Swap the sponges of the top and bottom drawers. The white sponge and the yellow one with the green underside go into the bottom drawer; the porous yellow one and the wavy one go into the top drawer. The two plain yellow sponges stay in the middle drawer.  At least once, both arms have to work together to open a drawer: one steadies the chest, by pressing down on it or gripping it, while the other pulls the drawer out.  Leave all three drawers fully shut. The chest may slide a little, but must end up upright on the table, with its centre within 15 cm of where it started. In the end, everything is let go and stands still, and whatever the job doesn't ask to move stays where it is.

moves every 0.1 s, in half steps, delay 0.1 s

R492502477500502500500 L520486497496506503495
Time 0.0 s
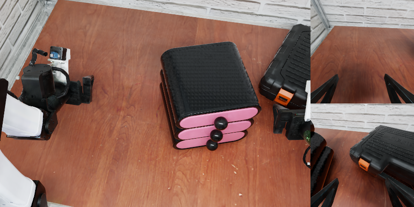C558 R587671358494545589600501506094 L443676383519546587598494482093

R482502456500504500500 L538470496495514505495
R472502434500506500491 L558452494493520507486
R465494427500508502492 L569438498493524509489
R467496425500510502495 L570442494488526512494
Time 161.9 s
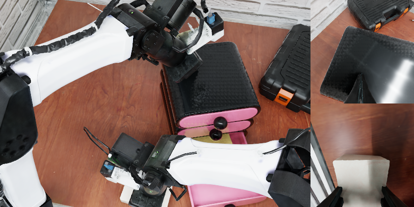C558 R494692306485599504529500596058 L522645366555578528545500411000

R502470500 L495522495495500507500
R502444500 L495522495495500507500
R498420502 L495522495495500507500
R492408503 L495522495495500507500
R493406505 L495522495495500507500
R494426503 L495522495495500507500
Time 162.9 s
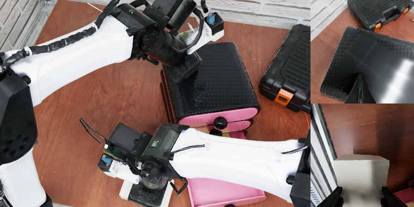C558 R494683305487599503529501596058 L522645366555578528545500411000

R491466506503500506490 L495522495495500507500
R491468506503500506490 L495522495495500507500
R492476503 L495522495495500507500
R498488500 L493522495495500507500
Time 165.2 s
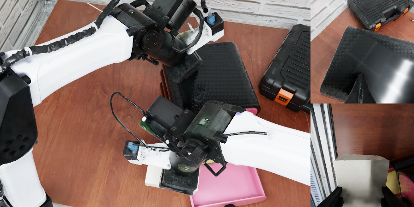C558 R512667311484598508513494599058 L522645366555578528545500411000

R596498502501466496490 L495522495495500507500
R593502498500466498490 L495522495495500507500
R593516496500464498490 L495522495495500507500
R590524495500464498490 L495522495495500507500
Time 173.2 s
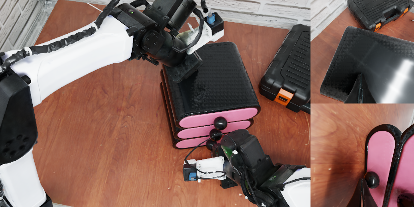C558 R536687332474573563485433572000 L522645366555578528545500411000

R507470444507504507514 L495522495495500507500
R515470422501508508510 L495522495495500507500
R528488418494512503507 L495522495495500507500
R542496416480522501531 L495508495495500507500
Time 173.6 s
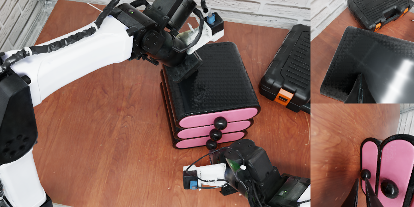C558 R533677324466566567489426567010 L522645366555578528545500411000

R553494418472530503532 L495492495495500507500
R554494428470532503519 L495486495495500507500
R554480428469536507534 L486452490495500507521
R556472423465540508533 L482420487498500502521
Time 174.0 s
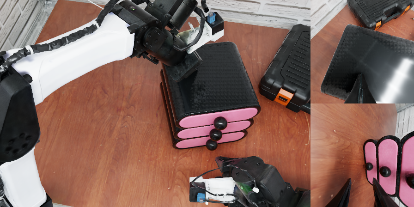C558 R536672314467569564501432573057 L521645366551582526546499411005

R551478432466536506536 L479402483502502498540
R550492449472532501519 L486390490508502488540
R550512463477526494510 L503382495515506479537
R545516468483520493500 L514376502522508472517
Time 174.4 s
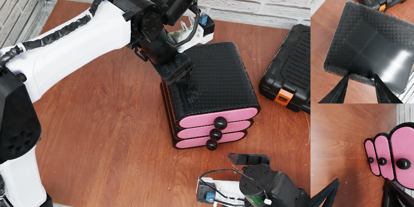C558 R538666307469574559515442580092 L511644361539591518549496413063

R535506478489516496500 L523374506525508469505
R526502485493514497500 L528372509529508467525
R521504492495510497500 L534368510530508464525
R517506495497508494500 L535370512530508462514
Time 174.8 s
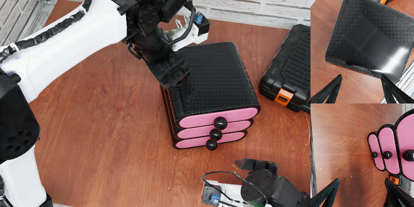C558 R541666304471577558518445582092 L508642359536592516549495413092

R515504495499506494500 L533372515530508462500
R516504497499506496500 L533374517530508462500
R514502498499504496500 L535374514530508462500
R510502498 L541376513532510462500
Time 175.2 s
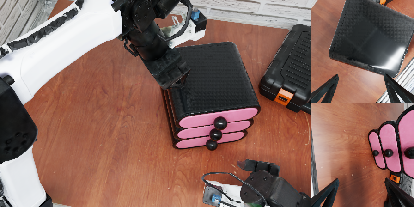C558 R542667304473577558519446582092 L507639359536592516550495413092

R506500499 L543382515532510462500
L545386517532510462500
L545388517532510462500
L546388518532508462500
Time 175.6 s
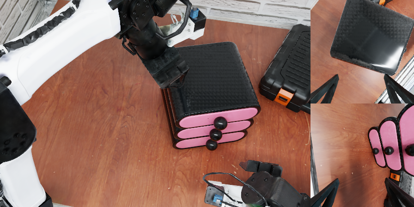C558 R543667304475578558519446582092 L506638359536592516549496413092

L546388518532508462500
L545396517528508463500
L542424517523508470500
L533460517515506479500
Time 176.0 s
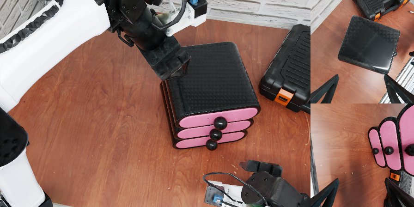C558 R543667304475578558520446582092 L509626359547585524547499412092

L525488516508502490500
L517500513505500495500
L510504510
L505508507
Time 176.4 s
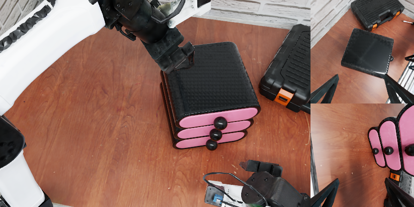C558 R543667304475578558520446582092 L511623361552581527546500411092

L503510504
L500512500
L500514500
L498512500
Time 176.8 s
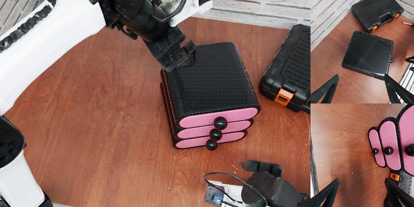C558 R543667304475578558520446582092 L512623361552581527546500411092

L496510501
L496508501
L496506499
L496506499
L496504501
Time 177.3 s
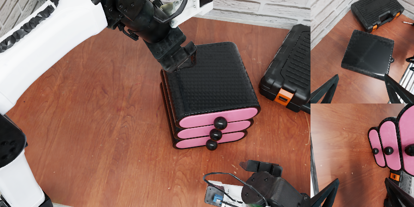C558 R543667304475578558520446582092 L512624361552581526546500411092

hold
hold
hold
hold
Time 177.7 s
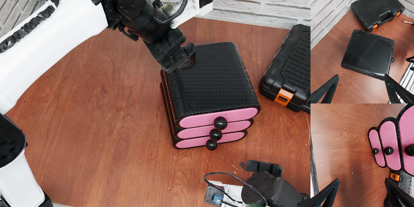C558 R543667304475578558520446582092 L512624362551582527546500411092

hold
hold
hold
hold
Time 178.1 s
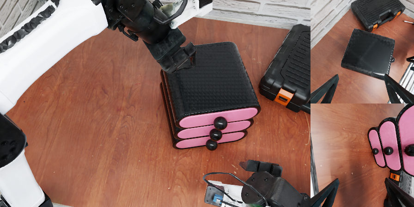C558 R543667304475577558520446582092 L512624361551582526546500411092

hold
hold
hold
hold
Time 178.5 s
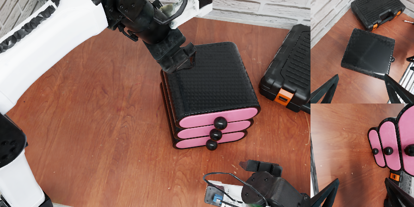C558 R543666304475577558520446582092 L512624361551582526546500411092

done
